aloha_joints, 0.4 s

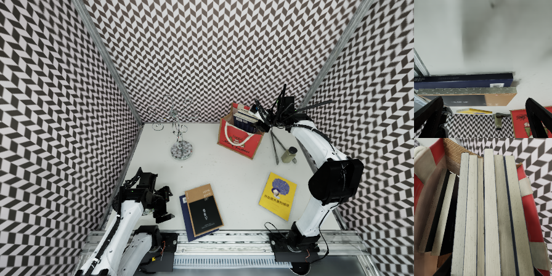R joints 4 110 102 -36 -25 -52, 515 -187 244, 61 48 -63, 78 -50 38, 50. L joints 1 52 30 -60 23 -103, 138 240 68, 11 -40 -91, 97 23 2, 93. Camera -42 64 796, 63 1 -78, 0 -100 -1
[0.025, 0.910, 0.518, -1.043, 0.405, -1.806, 1.00, 0.077, 1.911, 1.787, -0.627, -0.445, -0.900, 0.54]

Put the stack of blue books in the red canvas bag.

[0.025, 0.910, 0.518, -1.043, 0.405, -1.806, 1.00, 0.075, 1.937, 1.804, -0.655, -0.506, -0.898, 0.11]
